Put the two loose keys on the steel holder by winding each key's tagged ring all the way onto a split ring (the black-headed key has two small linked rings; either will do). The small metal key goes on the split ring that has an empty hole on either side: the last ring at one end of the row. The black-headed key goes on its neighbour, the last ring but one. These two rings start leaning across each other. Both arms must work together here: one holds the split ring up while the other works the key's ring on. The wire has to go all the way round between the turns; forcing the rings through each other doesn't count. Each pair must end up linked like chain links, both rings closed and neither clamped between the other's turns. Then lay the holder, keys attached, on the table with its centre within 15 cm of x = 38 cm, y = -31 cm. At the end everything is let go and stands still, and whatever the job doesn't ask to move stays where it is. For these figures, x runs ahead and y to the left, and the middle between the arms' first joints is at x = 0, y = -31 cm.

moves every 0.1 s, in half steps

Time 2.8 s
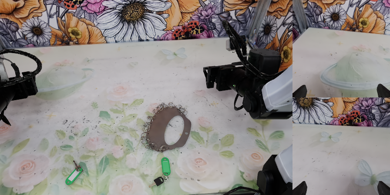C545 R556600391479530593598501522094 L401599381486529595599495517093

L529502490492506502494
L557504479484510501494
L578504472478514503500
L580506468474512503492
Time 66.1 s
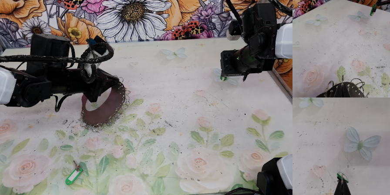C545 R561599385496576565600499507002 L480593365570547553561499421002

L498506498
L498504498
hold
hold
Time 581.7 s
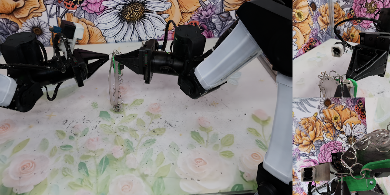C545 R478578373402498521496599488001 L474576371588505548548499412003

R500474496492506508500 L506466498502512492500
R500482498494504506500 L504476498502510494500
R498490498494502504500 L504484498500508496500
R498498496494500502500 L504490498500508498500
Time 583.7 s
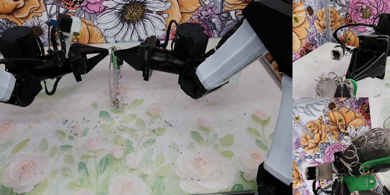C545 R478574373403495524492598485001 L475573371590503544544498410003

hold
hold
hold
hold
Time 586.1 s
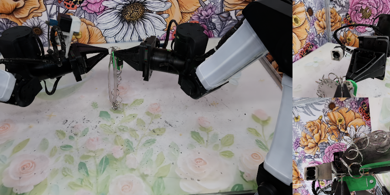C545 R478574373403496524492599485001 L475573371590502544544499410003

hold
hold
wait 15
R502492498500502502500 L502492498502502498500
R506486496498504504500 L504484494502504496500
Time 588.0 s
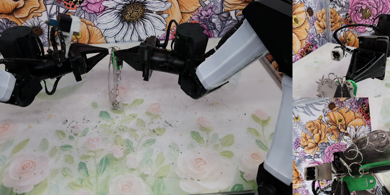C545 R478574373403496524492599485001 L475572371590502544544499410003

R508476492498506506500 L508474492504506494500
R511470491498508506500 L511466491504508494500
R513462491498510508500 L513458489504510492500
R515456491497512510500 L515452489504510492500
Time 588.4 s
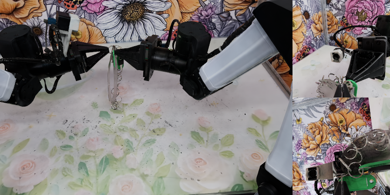C545 R479572371404496527491598483001 L475570370592499540540499408003

R517448491499514512500 L517444489505510490500
R519446491499514512500 L519440489505512490500
R519444489499514512500 L519440487503512490500
R519444489499516514500 L519440487501512490500
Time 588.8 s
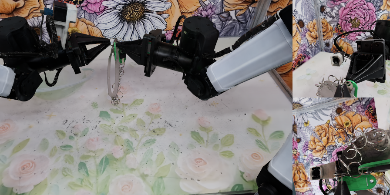C545 R481565369406492533486597483001 L477563368594494533533502406003

R521446487497516514500 L521442485501512488500
R521446487497516514500 L523442487499514488500
R523444489497516514500 L523442487499514488500
R523444489497518514500 L523442487497514488500
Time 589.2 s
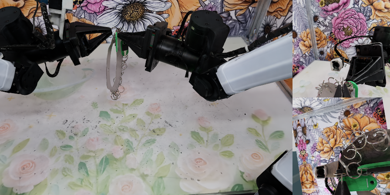C545 R483556366409486539479596484001 L480554365596487525526504403003

R523448489495518514500 L525446487495514490500
R525450489495518514500 L527448487493514490500
R525452491493518514500 L527450487491514489500
R525452491493520512500 L527452489489514489500
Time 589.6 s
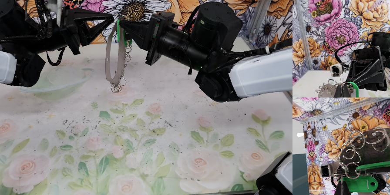C545 R486547362413481545472595485001 L482545362597481516518507402003

R524456493493520512500 L529454492487514489500
R526458495493520512500 L528456494485514489500
R526462501493520512500 L528462498483514489500
R526466503491522510500 L530466502480514491500
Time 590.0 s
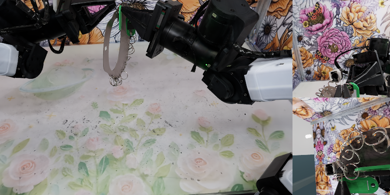C545 R488538358417475549465593488001 L485536357597475506509510401003

R526468507489522509500 L530470506480512491500
R526468509489524509500 L530468508478510491500
R523468511491522510500 L530470510478510491500
R525470513492524508500 L529474514476510491500
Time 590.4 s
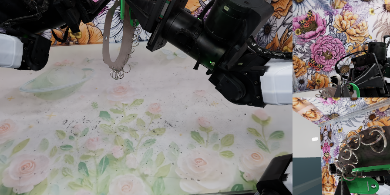C545 R491531355421471554459591489001 L487528354596471497501513401003

R525470513494522508500 L529478516474508493500
R525472513494522508500 L529480518472508492500
R525472515494522508500 L529482520472508494500
R527474517494522508500 L531484522472506494500
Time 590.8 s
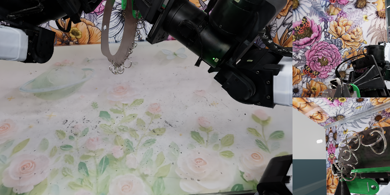C545 R492526352425468558455589491001 L489523352594468491495514401003

R527478519494522508500 L529488524470506494500
R527480519494522506500 L529490524470506494500
R523488523494520504500 L527498527470502496500
R521492523496518504500 L525504527472500496500
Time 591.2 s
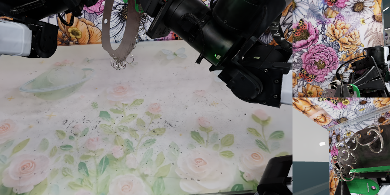C545 R493523352428467561452588491001 L490520352593466488492513401003

R519498523496516502500 L521508527472498496500
R519498523498514502500 L521508527474498497500
R519498523498514502500 L521508527474498497500
R519498525498514502500 L521508527474498497500
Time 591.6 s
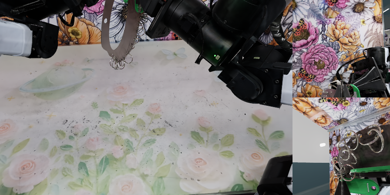C545 R494523352429467562452587491001 L490520352593465489492511401003

R515498519498512502500 L519508527476498499500
R511496515500508502500 L517506523480498501500
R507496510 L511506517484498503500
R506496508 L509508515488498503500
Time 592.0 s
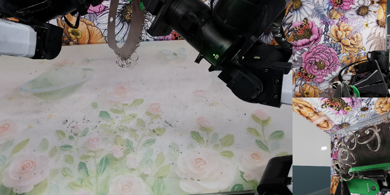C545 R495523354432467566451587493001 L492520354593463492493504400003

R502496506 L505508510492500504500
R500496502 L502506506
R498494500 L500506504
R498496498 L500506502
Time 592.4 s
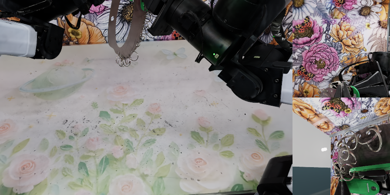C545 R496523355433468567451587493001 L493520355593463493493501400003

R498494498 L500506502
R498494498 L500506500
R498494496 L498504500
R498494496 L498506498
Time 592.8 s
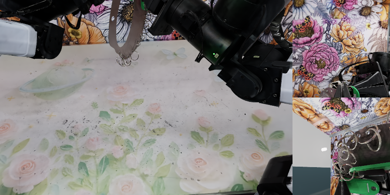C545 R496523355433467567451587493001 L493520355593463494493501400003

R498494496 L500506498
R498494496 L500506498
R498496496 L500506498
R498496496 L500506498
R498496496 L500504498
R500496498 L500504500501500512508
L500504500501500522500
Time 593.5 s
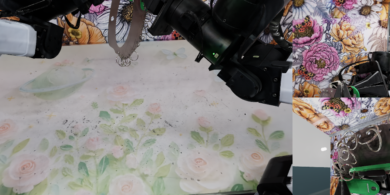C545 R496524355433468567452587493001 L493520356593465493493501400003

L500504500502500532500
R500492494 L496502496502500536500
R500492494 L496502494502500538500
R502492496 L496504494502500538500
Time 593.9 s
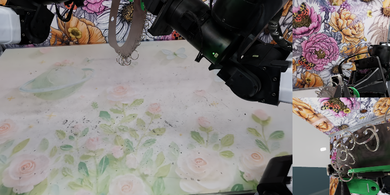C545 R496524355432468566452587493001 L493520356598481492492502400003

R502494496 L494508496502500540500
R502496496 L492512496502498540500
L490516495500498540500
L488520495498496540500
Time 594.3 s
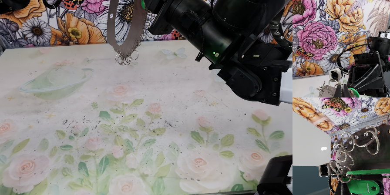C545 R496523355432467565451587493001 L494518355599499489489503401003

L486522497498494542500
R504504504 L486526501500494542500
R504510508496504498500 L486536507496492534500
R501518510494504496500 L483542509495492524500
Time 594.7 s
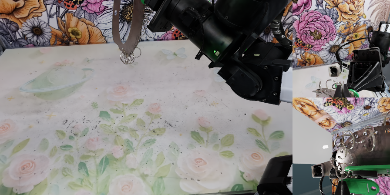C545 R495521354432466565450587493001 L494517354598514490489504401003

R502516508496504496500 L482540507495492516500
R504508506 L484528505495496510500
R506498502 L486520503496498506500
R506492500 L488514501494500504500
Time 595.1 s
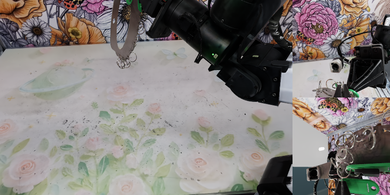C545 R494525355430470565454588491001 L493520355598519492491503400003

R506490500 L488510501
R506490500 L492506500
R506486500 L494502498
R508484500504502504500 L496498496
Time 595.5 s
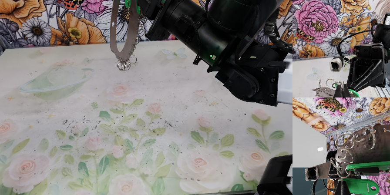C545 R494526355430471565454588490001 L493521355598520492492502400003

R508484500504502504500 L498498496
R508484500504502504500 L498498496
R508484500504502504500 L498498496
R508484500504504504500 L498498496
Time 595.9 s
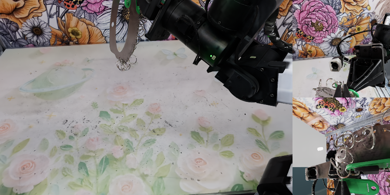C545 R493526355430471565455589490001 L493521355598520492492502400003

R508484500504504504500
R510484501502504504500
R508486500502504506500
R508486500502504506500
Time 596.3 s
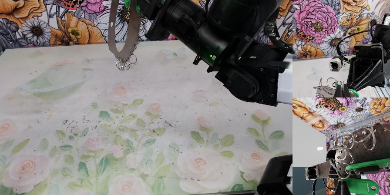C545 R493526355429471565455589490001 L493521355598520492491501400003

R508486502502504504500
R510486503
R508488502
R508488502
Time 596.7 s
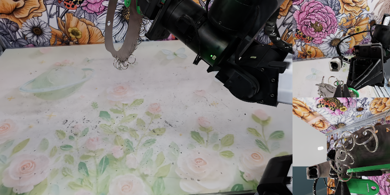C545 R494526354430471565454588490001 L492521355598519491491501400003

R508490502
R504492502
R502496502
R500496502
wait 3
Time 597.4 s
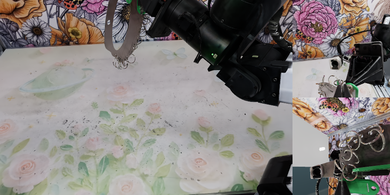C545 R495524355431469566453588492001 L492521355598519491491502400003

hold
hold
hold
R498504500
R490510499500496498500 L492510500500496502504
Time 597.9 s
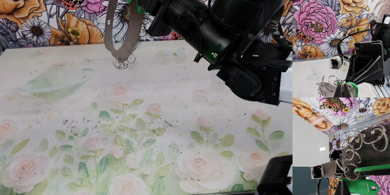C545 R495524355431469566453588492001 L492521355598519491491501400003

R482518497500494496500 L484518497500494504500
R472526494498490492500 L474524495502490504500
R468526490500486492500 L471524488504490506500
R467526486502484492500 L467524484506488506500
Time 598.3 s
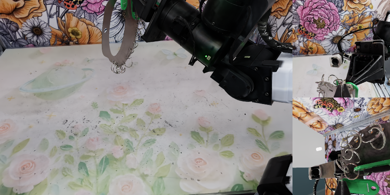C545 R491528355428473564456589489001 L489525355598521495495499400003

R465528486504484492500 L465528484506488506500
R461534486505484490500 L461534482504488506500
R461534486505486490500 L461534482506488506500
R461538486505486490500 L461538484506488506500
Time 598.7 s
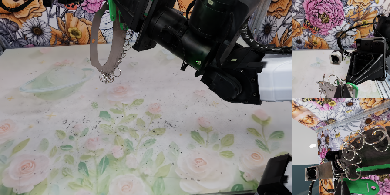C545 R485533354423477559462591485001 L482530354597523502502500400003

R461540486505486490500 L461540484504488508500
R459542486505484488500 L459542484504486508500
R457546486507484488500 L457546484502486508500
R453550483507484486500 L453550481502486508500
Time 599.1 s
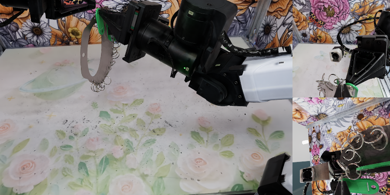C545 R477539353417482553469593483001 L475536352596526510510499401003

R451550483507484488500 L451552483502486508500
R451554483507484486500 L449554483502486508500
R449556483505482486500 L447556483502484508500
R445558483505482484500 L445560483502484508500
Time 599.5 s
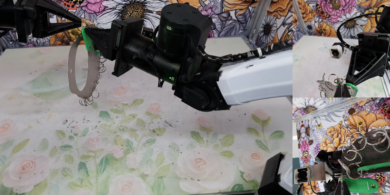C545 R470546351413486548475595482001 L468543351595528516517498401003

R441558483507482484500 L443560483502482508500
R439560485507482482500 L441562483502482508500
R437564483507480482500 L439564485500482508500
R439564483507480482500 L441566485500484508500
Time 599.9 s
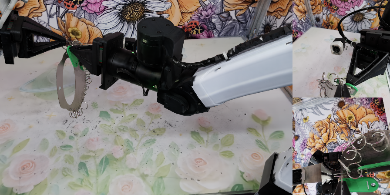C545 R459557349408494539486597482001 L457553349591531527529498404003

R445560483507482484500 L447562485500486508500
R453552483507484486500 L455554486500490508500
R461542484507486488500 L465544486500492506500
R469536484507486490500 L471536486500494506500
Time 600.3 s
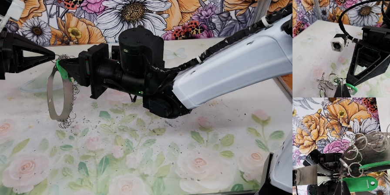C545 R452564348406499535493598484001 L450560348588534533536498407003

R473532483504486492500 L477534487500496504500
R477528483504488492500 L481528489500496504500
R481526485502488492500 L483528489
R483524483502488494500 L485524489
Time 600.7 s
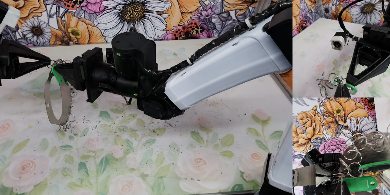C545 R449567348405501532496599486001 L447563347587535535538499407003

R483524483502488494500 L485526489498498502500
R483526483502490494500 L485528489498496502500
R483526485500490494500 L486526491
R489518485500490496500 L490520491
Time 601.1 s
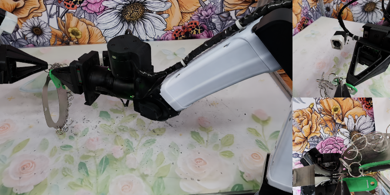C545 R447569347405502531498599486001 L445565347586535537539499408003

R493514488500492496500 L494514494
R495512486500492496500 L496512494
R495512486500492496500 L496512492
R495512488500492496500 L496512492
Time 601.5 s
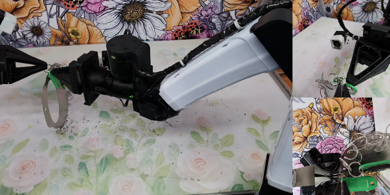C545 R447569347405502530498599487001 L445565346586534537539500408003

R495512488500492498500 L498512494
R497510490500492498500 L498510496
R496508492 L500508498
R498504492 L500504498
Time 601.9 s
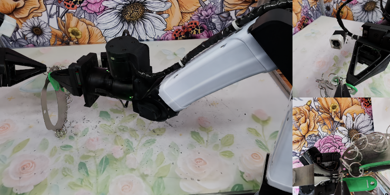C545 R446570347404503528499599487001 L445566346586535537539499408003

R498504494
R500502496
R500502496
hold
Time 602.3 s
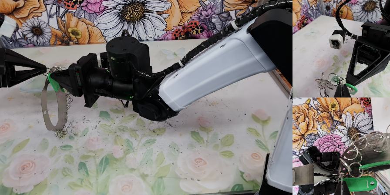C545 R446571346404503527500599487001 L444567345586535536540498408003

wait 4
R502508498500498498500 L500510504498496504500
R502518500500494494500 L502522504496494504500
R504526504502492492500 L504530504496490506500
R508528506503490490500 L506536508494488506500
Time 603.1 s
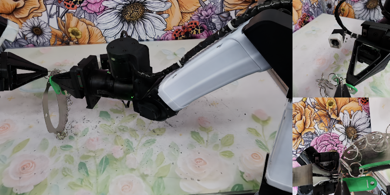C545 R446573346403506524502599487001 L445569345585537539542499409003

R510526509503490490500 L507534510494486504500
R511524511505490490500 L509532513492486502500
R519522517504488492500 L515532519492484502500
R525518525502488492500 L521530525492484500500
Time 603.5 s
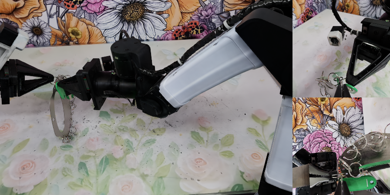C545 R448578347402511516509599487001 L447574346582539543547498412003

R536516534502486492500 L532528534492480500500
R544512540502486492500 L540526540492478498500
R550510545504484492500 L546524547490476497500
R549510549505484490500 L545524551490476495500
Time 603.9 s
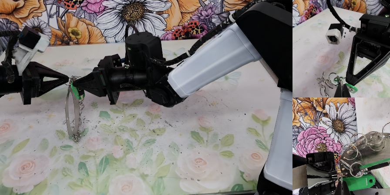C545 R455582352401516506515598487001 L454579351578541548553497415003

R547514549507486490500 L543530552488474493500
R543518548507486488500 L541534550490474493500
R542520546509486488500 L539536550490474495500
R540524546509486486500 L539542548488474495500
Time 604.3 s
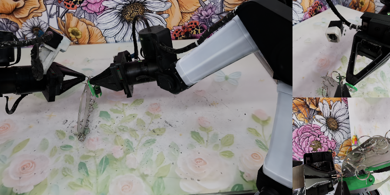C545 R463587359402521498521597489001 L461583358574542553561494421003

R540530544511486487500 L537546548488474495500
R540532540511486485500 L538548546488474495500
R538534538511484485500 L538552542488474495500
R538538536513482485500 L538554542490474495500
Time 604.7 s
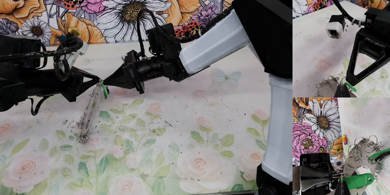C545 R469594365405529491529595493001 L468590364568545558568490428003

R538540536513482485500 L536556542490474495500
R538542534515480483500 L536558540490474495500
R534540530515482483500 L532556538492476496500
R533536528515482485500 L530552536494478494500
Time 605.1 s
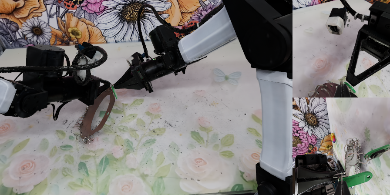C545 R475602370409537484538593498001 L473599369562547562575486435003

R527532521515484487500 L526548529494480494500
R523530519515484489500 L521544525494482494500
R519526517513484491500 L519540523496482496500
R517522515513486491500 L515536523498484496500
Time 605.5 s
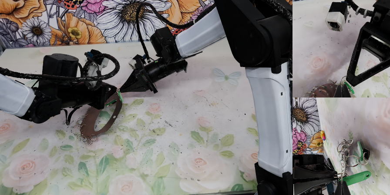C545 R478608372412543479543590504001 L476606371559548564578483440003

R513512511510490495500 L513526519498486496500
R512508509508492494500 L511522517500488496500
R510506509506494496500 L507520516500488496500
R507508510504494496500 L505522518500490498500
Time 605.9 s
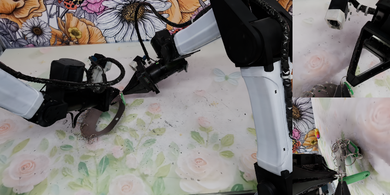C545 R479613373415546477545589510001 L478610372557549566580482444003

R506504508504496496500 L505518514500490498500
R506504506 L503518514500490498500
R506504506502496496500 L503518514502490498500
R504508506 L503524514500490498500
